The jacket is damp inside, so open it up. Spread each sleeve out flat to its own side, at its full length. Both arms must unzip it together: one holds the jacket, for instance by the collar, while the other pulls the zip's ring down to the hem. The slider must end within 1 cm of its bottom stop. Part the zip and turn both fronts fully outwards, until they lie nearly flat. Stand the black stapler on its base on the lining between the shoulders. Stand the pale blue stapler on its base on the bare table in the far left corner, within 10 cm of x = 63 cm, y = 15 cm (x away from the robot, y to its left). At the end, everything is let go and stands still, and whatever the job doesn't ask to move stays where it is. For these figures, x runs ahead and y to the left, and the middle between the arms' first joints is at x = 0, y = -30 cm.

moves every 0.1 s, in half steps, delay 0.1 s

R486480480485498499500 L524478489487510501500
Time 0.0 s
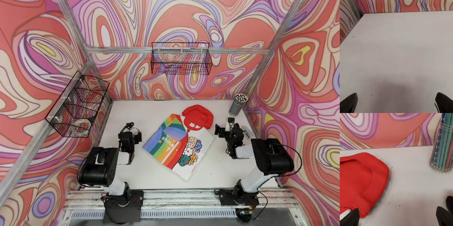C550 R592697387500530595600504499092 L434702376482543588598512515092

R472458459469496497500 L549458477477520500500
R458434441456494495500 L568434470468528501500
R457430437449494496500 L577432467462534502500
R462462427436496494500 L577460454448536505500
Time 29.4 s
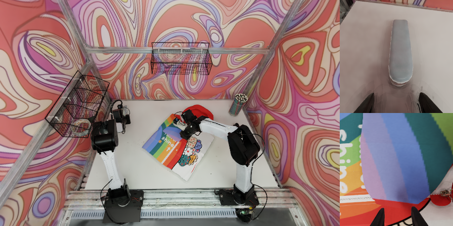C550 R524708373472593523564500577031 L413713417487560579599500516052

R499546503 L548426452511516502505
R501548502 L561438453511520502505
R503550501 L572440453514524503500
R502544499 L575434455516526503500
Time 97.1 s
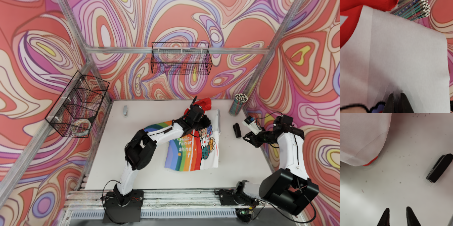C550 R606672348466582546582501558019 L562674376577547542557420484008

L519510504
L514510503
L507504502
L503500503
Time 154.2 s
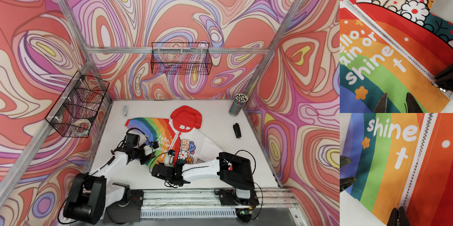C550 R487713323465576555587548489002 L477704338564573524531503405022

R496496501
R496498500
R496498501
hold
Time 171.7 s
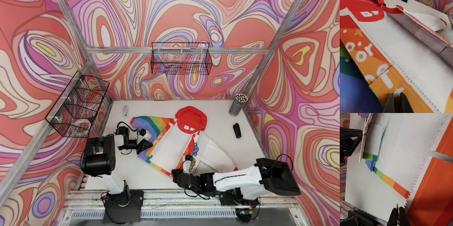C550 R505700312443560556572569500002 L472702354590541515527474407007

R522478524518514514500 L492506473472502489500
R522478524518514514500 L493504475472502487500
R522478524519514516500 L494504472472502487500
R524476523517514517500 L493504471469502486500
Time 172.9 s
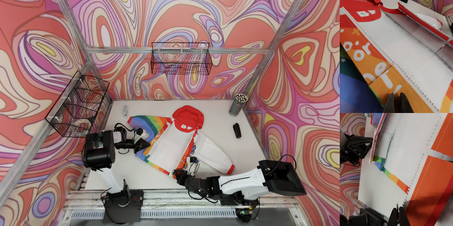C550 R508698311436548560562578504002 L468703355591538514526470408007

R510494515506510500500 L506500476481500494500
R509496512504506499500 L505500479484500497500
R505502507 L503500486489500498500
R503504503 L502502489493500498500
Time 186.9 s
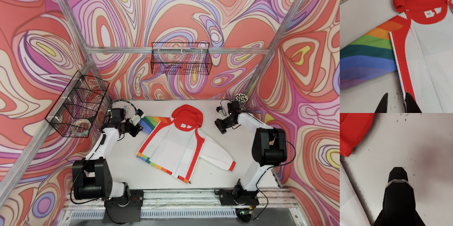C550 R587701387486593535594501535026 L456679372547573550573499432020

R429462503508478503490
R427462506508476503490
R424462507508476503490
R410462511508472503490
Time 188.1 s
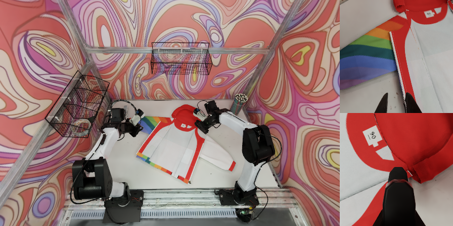C550 R554700385475592529577501564026 L456679372547573550573499432020

R426472509504478505490
R422472502504476505490
R420474503502476506490
R407474507502472506490
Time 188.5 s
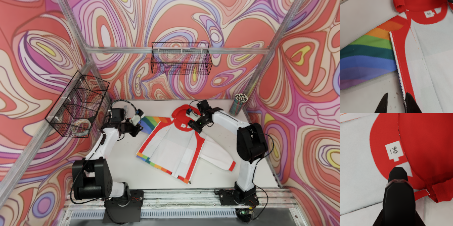C550 R542700386472592526568500573026 L456679372547573550573499432020

R425474505502476506490
R422476497502474506490
R424478497500474506490
R417478501502474506490
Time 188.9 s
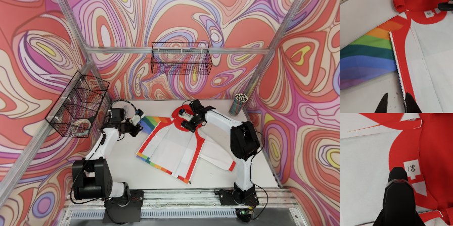C550 R531700386469592523560500580026 L456679372547573550573499432020

R427478500502478506490
R448492494500482506490
R469500497500488506490
R479506501500492506490
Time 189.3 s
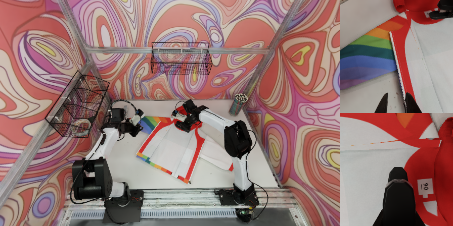C550 R522702386466592520552501586026 L456679372547573550573499432020

R481510505502494506490
R482510504502496506490
R484510502502496506490
R484508502502496506490
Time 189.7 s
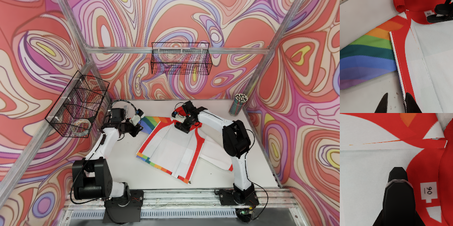C550 R522705386466592519551501586026 L456679372547573550573499432020

R482506503502496506490
R482504503502494506490
R482502503502494506490
R483496500500496504490
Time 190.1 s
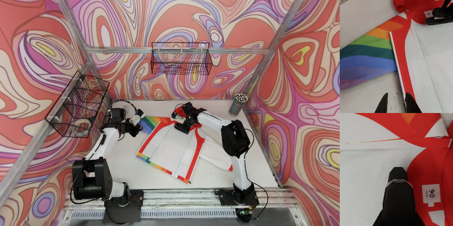C550 R522708386466592520551500586026 L456679372547573550573499432020

R483492500500496504490
R483490500500496506490
R483486500502496506490
R483484500502496506490
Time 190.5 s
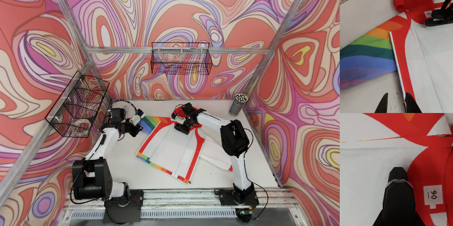C550 R522709386466592519551501586026 L456679372547573550573499432020

R485484499502496506490
R487486501
R493486505
R496486506
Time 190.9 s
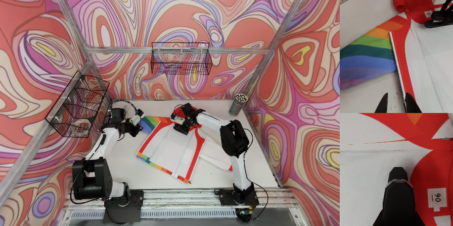C550 R520709385464592518550502587026 L456679372547573550573499432020

R497488508
R498488507
R500492504
R501494502
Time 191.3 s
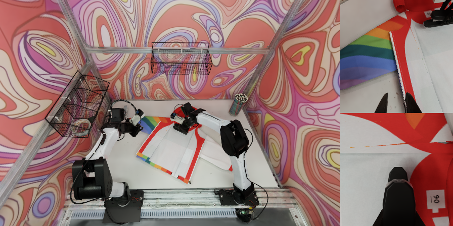C550 R519708386464591519549502587026 L456679372547573550573499432020

R501496502
R501496502
R501496502
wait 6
R500506500
R500512500
R502518499
R503524497
R504532494
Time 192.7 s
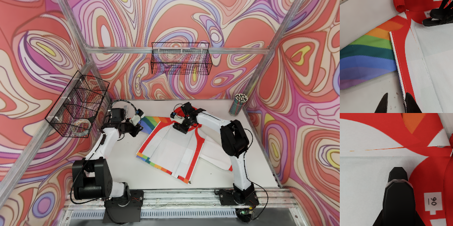C550 R519707387462590521549500587026 L456679372547573550573499432020

R507540491494500496490
R508542488494500496490
R510540486494500496490
R510542486492500495490
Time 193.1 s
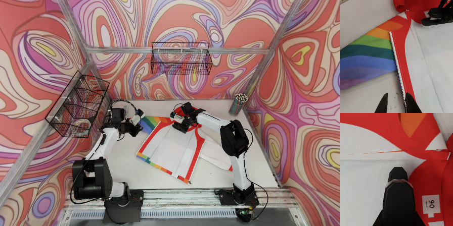C550 R518707388461590522549499587026 L456679372547573550573499432020

R510538486492500495514
R510534488492500495512
R508534486492500495509
R510534486492500495500
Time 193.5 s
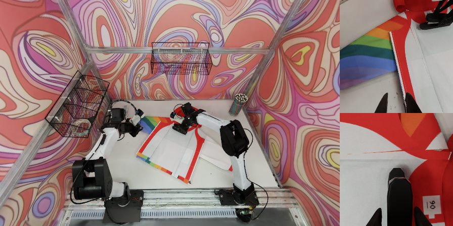C550 R518708388461589522549499587038 L456679372547573550573499432020

R510534486492500495500
R508530488492500495500
R505520492494500496500
R502508495
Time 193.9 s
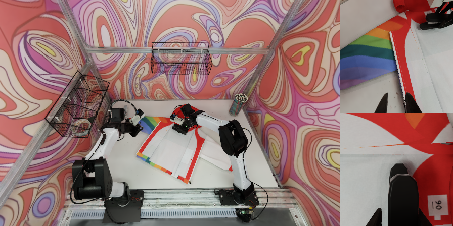C550 R519711387463591520549501587038 L456679372547573550573499432020

R503500497
R503498497
R503498497
hold
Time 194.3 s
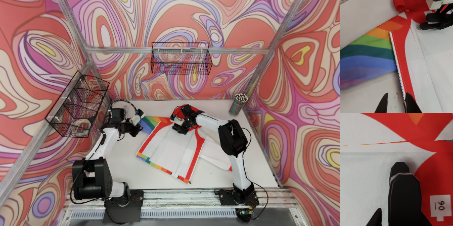C550 R519712386463591519549501587038 L456679372547573550573499432020

hold
hold
hold
R500458500
R501420497
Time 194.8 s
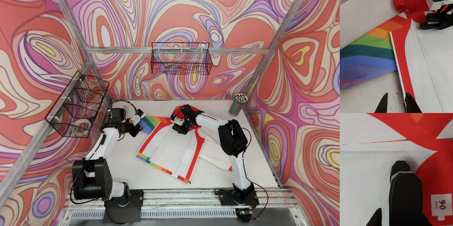C550 R520713386464591518549502587038 L456679372547573550573499432020

R507394480
R509376462508500503500
R516384441508500505500
R519404426506500504500
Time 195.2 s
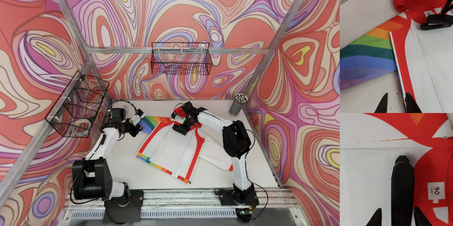C550 R521702382464592517549502587038 L456679372547573550573499432020

R518436429
R519450431
R518452435
R520448439
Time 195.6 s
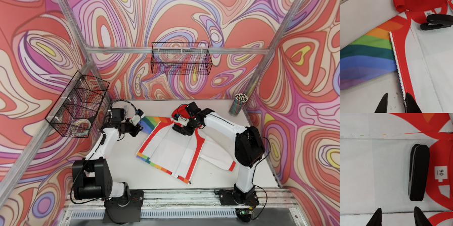C550 R524693371463591517547502588038 L456679372547573550573499432020

R513452461505506502500
R511458468504506500500
R511468472504506500500
R512472470
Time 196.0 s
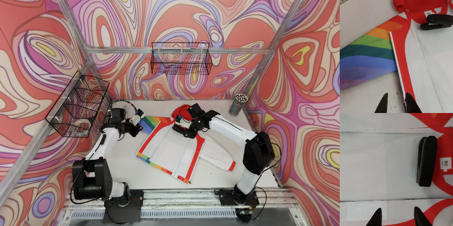C550 R526688364463591517547502588038 L456679372547573550573499432020

R511470472
R507468480504504500500
R507472485504504500500
R507476485
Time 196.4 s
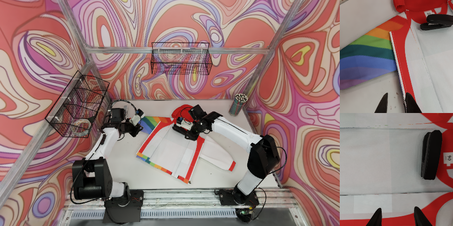C550 R528685359463591517547502588038 L456679372547573550573499432020

R507476485504504500500
R506474483504504500500
R506474487505504502500
R503478492505506502500
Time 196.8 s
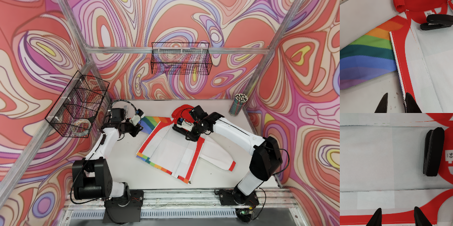C550 R528684357464592517547502588038 L456679372547573550573499432020

R503482497504506500500
R502484499504504500500
R502486499
R501484502505504502500
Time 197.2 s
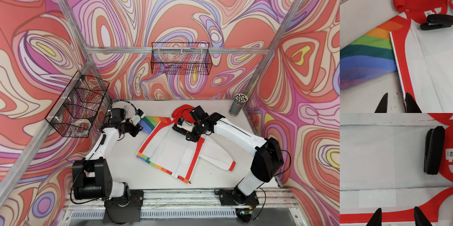C550 R529684356464592517547502588038 L456679372547573550573499432020

R501486502
R500488500
R498496501
hold
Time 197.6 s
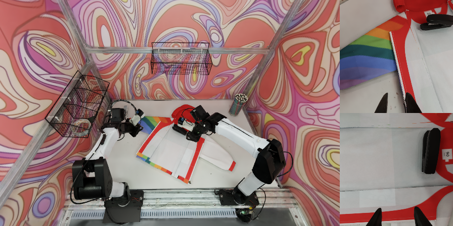C550 R529681356463591519549501587038 L456679372547573550573499432020

hold
hold
R500500504
hold
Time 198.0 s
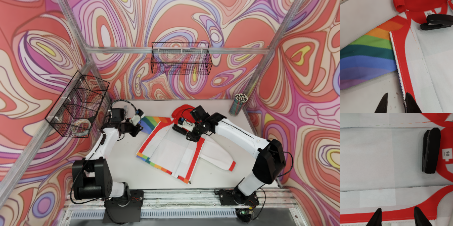C550 R529682356464591520549501587038 L456679372547573550573499432020

hold
hold
hold
hold
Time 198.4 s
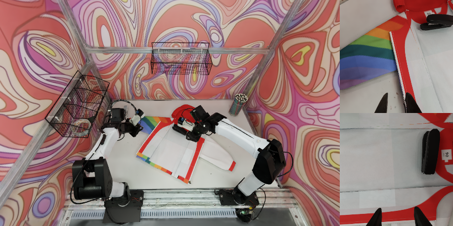C550 R529681356463591520549501587038 L456679372547573550573499432020

hold
hold
hold
hold
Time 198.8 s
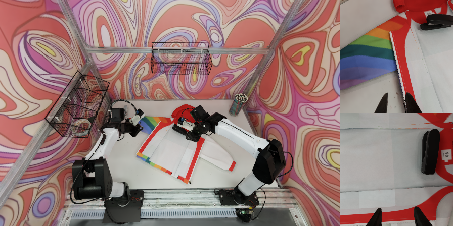C550 R529681356463591520549501587038 L456679372547573550573499432020

hold
hold
hold
hold
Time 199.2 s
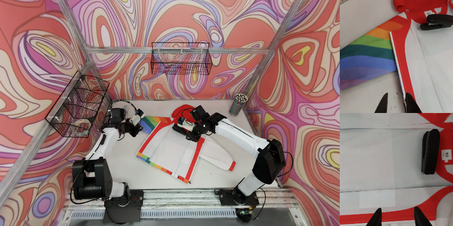C550 R529681356463591520549501587038 L456679372547573550573499432020

hold
hold
hold
hold
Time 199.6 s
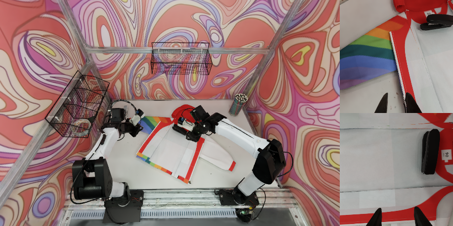C550 R529681356463591520549501587038 L456679372547573550573499432020

done
